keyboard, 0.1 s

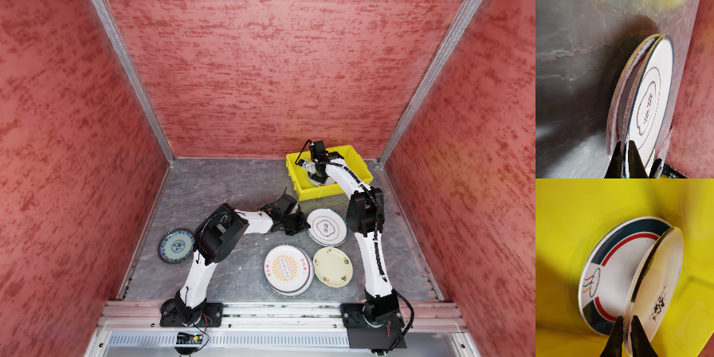R 267 805 685, 23 85 46, 43 -52 74, 6. L 178 851 439, 78 61 13, 60 -79 7, 7. Camera 889, 1 77 64, 100 -1 0

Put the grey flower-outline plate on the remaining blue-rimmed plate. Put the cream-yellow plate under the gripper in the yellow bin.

R> f1 z13 L> a1 r1 w1 j3 z13
